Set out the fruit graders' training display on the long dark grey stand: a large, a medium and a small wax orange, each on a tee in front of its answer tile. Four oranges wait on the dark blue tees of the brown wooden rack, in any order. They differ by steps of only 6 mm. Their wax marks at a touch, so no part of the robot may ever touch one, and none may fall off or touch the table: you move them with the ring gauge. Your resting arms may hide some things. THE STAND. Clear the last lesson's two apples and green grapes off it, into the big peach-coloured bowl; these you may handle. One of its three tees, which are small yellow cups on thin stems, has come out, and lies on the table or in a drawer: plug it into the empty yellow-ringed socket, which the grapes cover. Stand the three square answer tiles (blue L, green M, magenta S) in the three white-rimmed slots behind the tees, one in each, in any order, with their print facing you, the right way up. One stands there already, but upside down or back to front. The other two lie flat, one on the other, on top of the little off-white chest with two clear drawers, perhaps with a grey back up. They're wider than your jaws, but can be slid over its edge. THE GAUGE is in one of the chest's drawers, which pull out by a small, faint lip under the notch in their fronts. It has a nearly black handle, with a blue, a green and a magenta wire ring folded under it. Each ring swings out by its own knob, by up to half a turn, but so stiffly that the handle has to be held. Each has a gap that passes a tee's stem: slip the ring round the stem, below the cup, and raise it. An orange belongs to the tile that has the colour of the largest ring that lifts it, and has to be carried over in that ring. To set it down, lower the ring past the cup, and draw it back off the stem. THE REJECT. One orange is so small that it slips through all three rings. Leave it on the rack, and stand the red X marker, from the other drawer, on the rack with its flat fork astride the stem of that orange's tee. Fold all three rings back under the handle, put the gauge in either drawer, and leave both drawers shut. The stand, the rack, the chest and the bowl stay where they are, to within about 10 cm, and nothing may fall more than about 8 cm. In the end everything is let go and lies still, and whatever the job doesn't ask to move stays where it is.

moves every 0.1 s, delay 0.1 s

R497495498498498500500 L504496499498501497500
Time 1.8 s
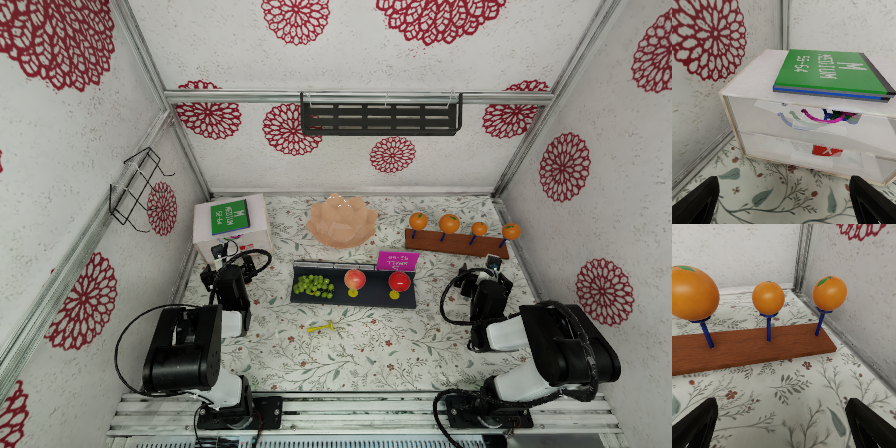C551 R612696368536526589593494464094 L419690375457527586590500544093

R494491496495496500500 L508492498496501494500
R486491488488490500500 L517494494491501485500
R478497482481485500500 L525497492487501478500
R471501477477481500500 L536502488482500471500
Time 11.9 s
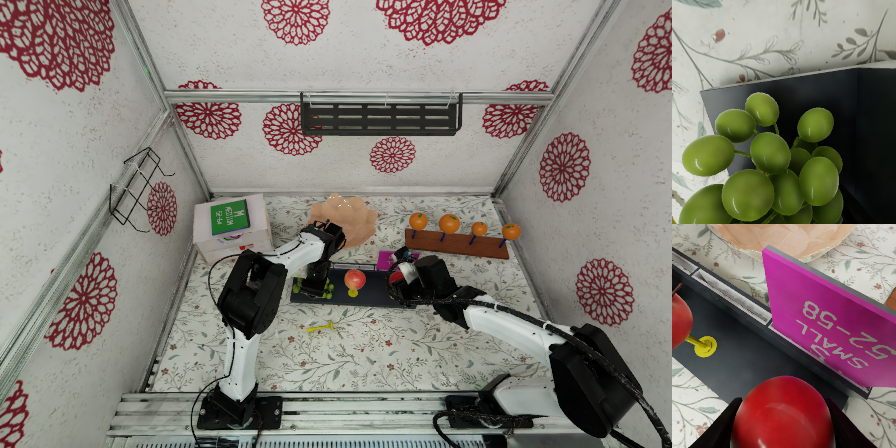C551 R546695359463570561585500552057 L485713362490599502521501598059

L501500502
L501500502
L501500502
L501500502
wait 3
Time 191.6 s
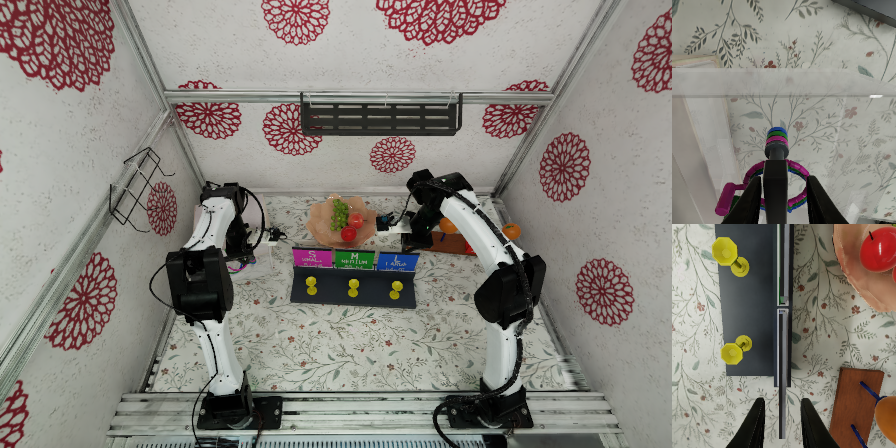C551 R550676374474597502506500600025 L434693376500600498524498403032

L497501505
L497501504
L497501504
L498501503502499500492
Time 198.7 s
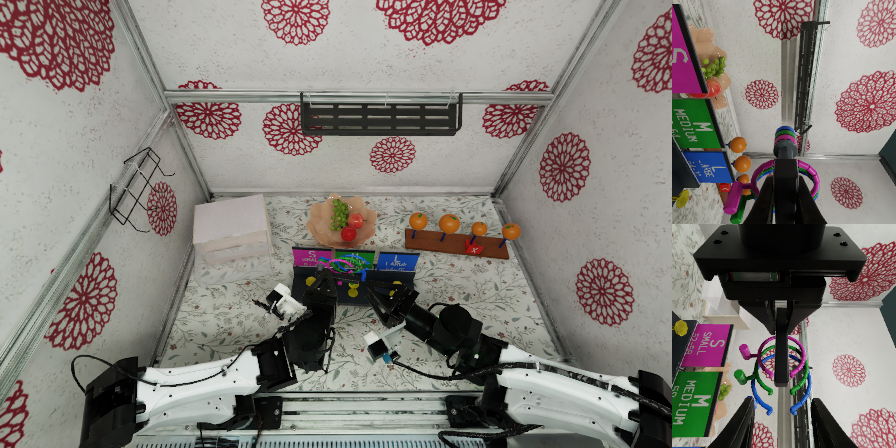C551 R519648328419499559501400500041 L497649339518500598500400500014

R500503500
R500503500
R498503501
R496502503
R491502506
R486500510
R483497511
R484493510502499502500
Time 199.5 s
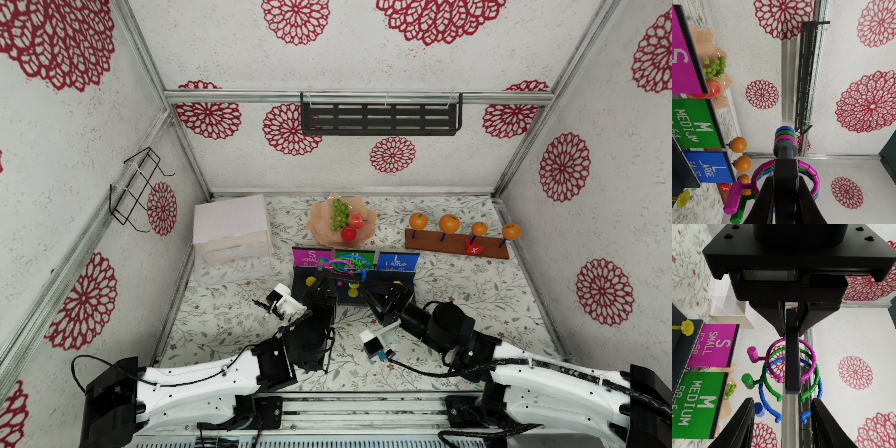C551 R517651330420503560498400502041 L497649339518501598500400501014

R486492509503499503500
R489491506503499503500
R490491505502499503500
R490491504502499502500
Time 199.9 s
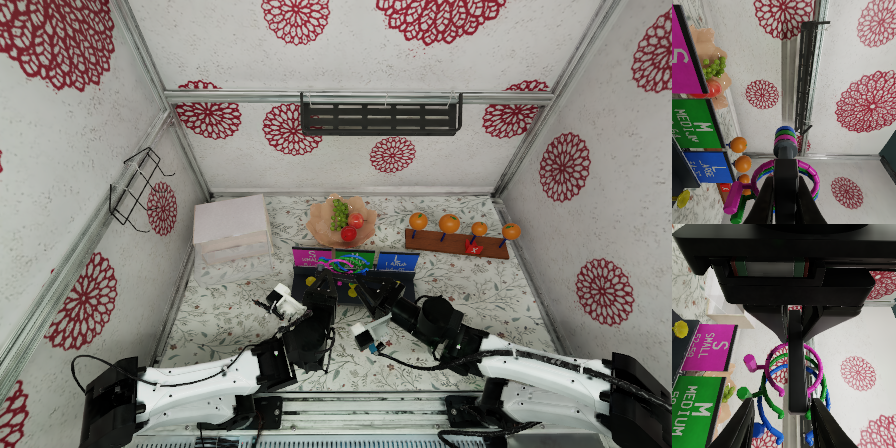C551 R513651334421502561498400502041 L497649339518501598500400501014

R490493504502499502500
R491495504
R492497503
R493496503
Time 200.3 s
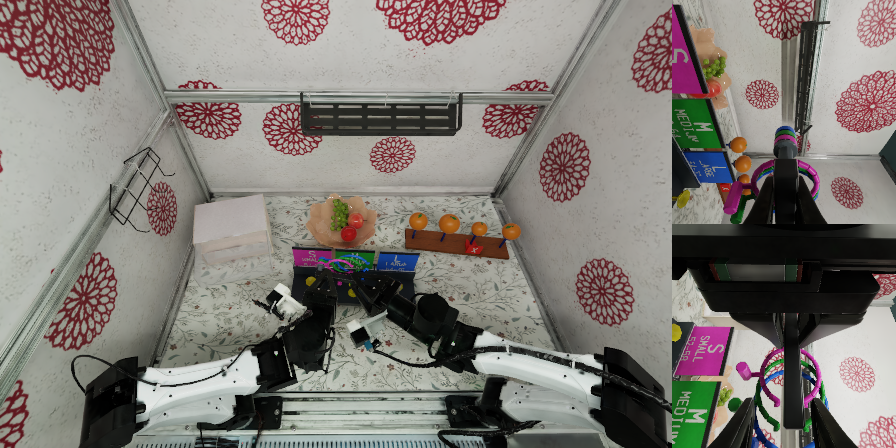C551 R511650335421501561499400501041 L497649339518501598500400501014

R494494502
R495494501
R496495501
R496496500
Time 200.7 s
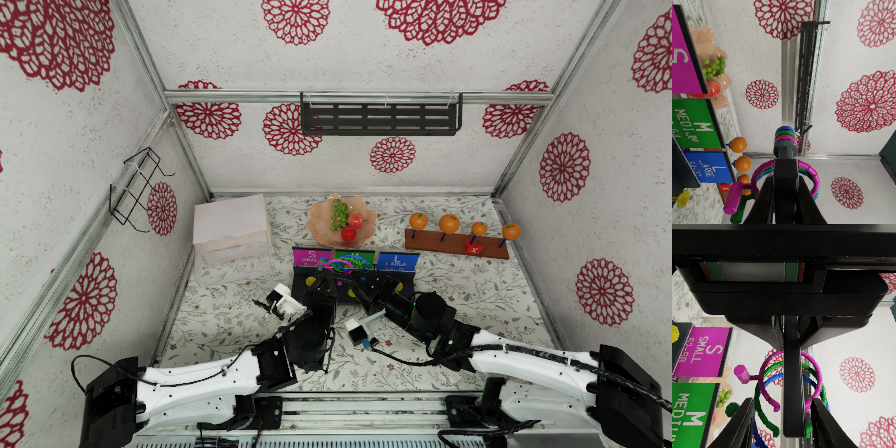C551 R511650336421501561499400501041 L497649339518501598500400501014

R496497500
R497497500
R498497499501499500460
R499498499501499500460
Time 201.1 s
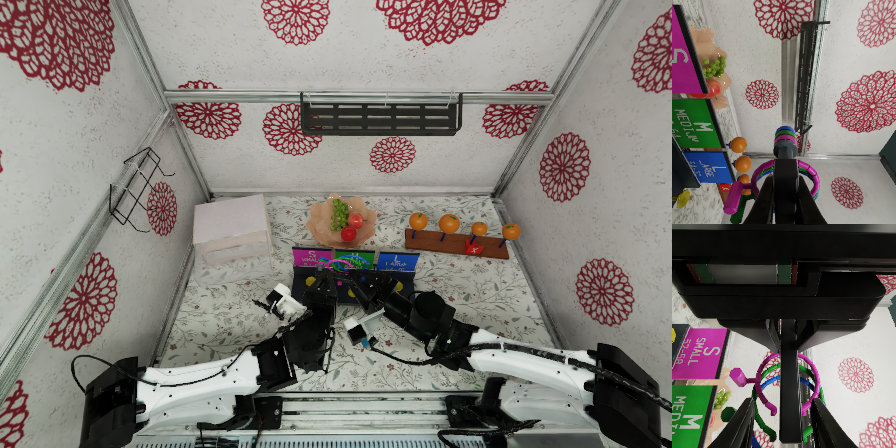C551 R510650336420500561500400501041 L497649339518501598500400501014

R499500500500499499481
R500501499500499499487
R500501499500499499487
R500501499500500499487
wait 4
L501499500501500499519
L501499500501500499519
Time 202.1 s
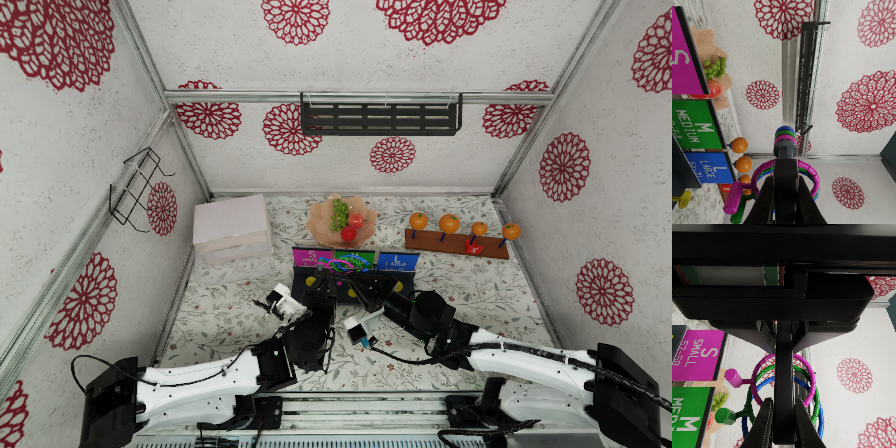C551 R510649336420500560501400500014 L496649339517501598501400501014

L501499500500500499516
L500502501
R500498500 L500503498
R501498501 L499503495
